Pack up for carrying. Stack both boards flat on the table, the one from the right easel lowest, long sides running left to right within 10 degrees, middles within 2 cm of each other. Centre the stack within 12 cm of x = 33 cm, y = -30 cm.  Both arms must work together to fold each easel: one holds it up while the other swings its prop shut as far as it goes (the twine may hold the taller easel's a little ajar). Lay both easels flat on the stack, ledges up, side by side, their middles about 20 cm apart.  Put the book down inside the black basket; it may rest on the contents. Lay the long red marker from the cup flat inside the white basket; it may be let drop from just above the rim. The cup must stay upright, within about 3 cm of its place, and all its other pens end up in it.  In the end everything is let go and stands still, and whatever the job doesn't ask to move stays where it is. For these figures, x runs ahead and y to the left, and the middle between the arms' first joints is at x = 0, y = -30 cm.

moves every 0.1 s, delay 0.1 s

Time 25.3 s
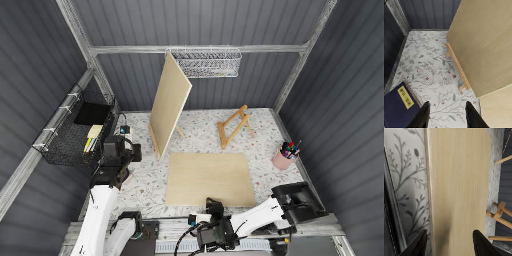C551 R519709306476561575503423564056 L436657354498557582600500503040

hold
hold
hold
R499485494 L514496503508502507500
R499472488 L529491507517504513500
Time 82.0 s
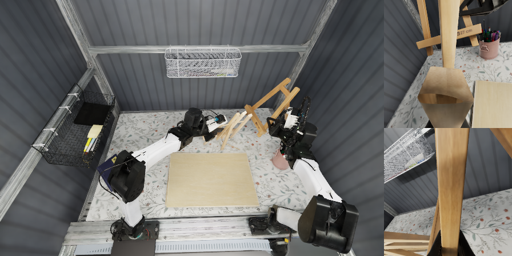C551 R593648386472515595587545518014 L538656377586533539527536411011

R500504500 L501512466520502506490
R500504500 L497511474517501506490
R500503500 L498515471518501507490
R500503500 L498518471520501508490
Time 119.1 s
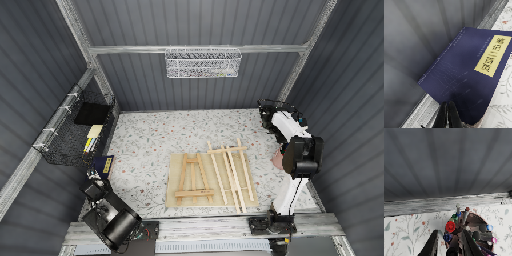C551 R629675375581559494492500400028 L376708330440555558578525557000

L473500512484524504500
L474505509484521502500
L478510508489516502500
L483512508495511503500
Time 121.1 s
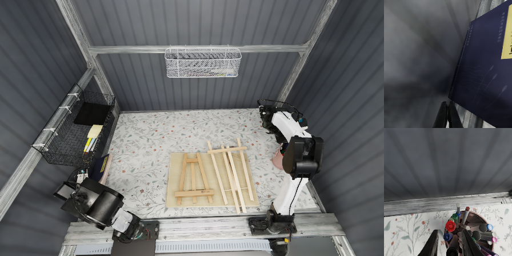C551 R629675375580559494492500400028 L363709327451565558587537532000

L500498504502503500500
L498496505502503501500
L498496504502502501500
L497496503
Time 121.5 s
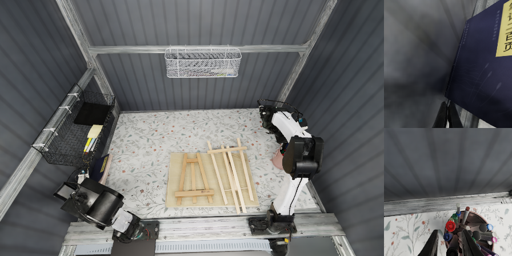C551 R629675375580559494492500400028 L364710328453566559588536530000

L497497502
L497498502
L498499501
L498499501
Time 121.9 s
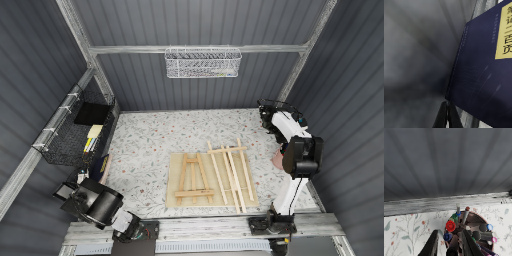C551 R629675375580559494492500400027 L364709328454565560589536530000

L498498501
L498498501
hold
hold
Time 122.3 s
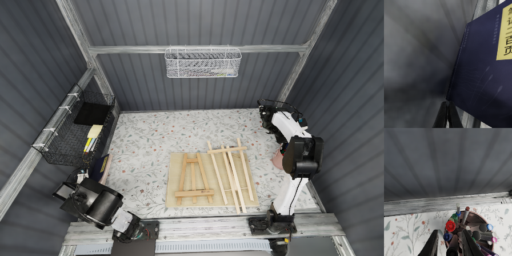C551 R629675375580559494492500400027 L364709328453565560588536530000

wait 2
L510490500498500506500
L520479501496499512500
L532469500495498518514
L537467497495497521508
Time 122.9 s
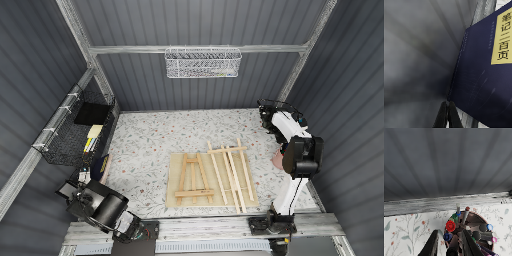C551 R629675375580559494492500400027 L367704330449560561585544528001

L533479492494495518524
L528491489493493514517
L528505492488493513540
L532513495483492515534
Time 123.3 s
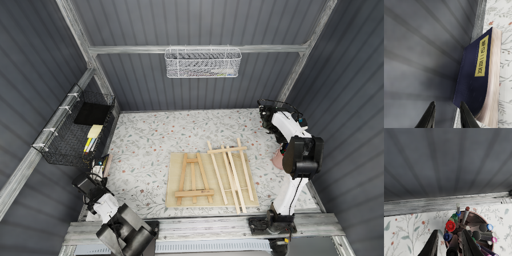C551 R629675375580559494492500400027 L378692333437547562573564526033

L525524498479492514519
L512529496478489512500
L497523489483487510500
L493518491487488510500
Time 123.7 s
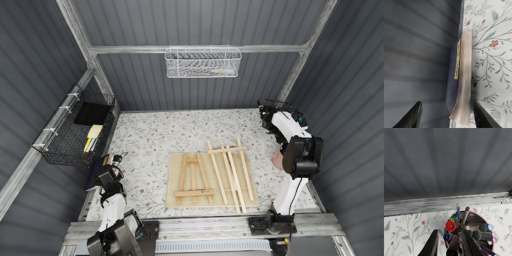C551 R629675375580559494492500400027 L389698338434551555566574510059

L493508495493490511500
L494505498495492509500
L495504498496493508500
L495501498498494507500
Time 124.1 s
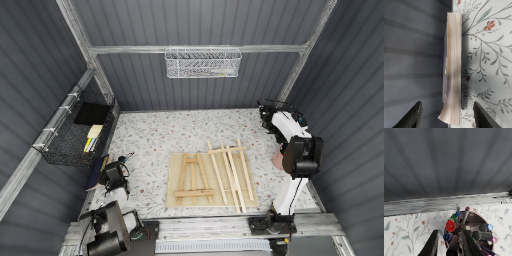C551 R629675375580559494492500400027 L389704339428553545561579505059

L496502500498495507500
L496500499499496506500
L496499499499496506500
L497499500499496506500
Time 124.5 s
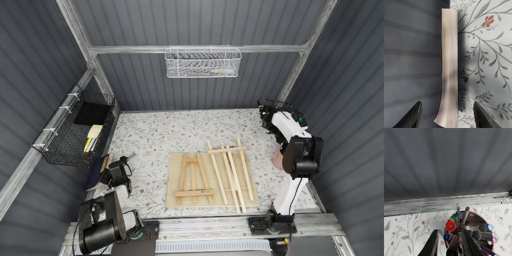C551 R629675375580559494492500400027 L389706339425552542558582503059

L498502501498496505500
L498502500497496505500
L496497499499496505500
L496494499501496504500
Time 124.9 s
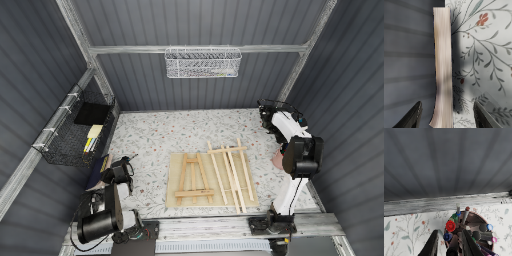C551 R629675375580559494492500400027 L389708340424551540556583500059

L496494498501496504500
L497495498501497503500
L497496497501497503500
L497496497501497502500
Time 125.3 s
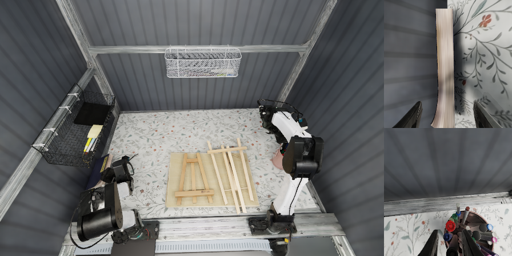C551 R629675375580559494492500400027 L389708341423550539555584501059

L497497497
L499498498
L499499498
hold
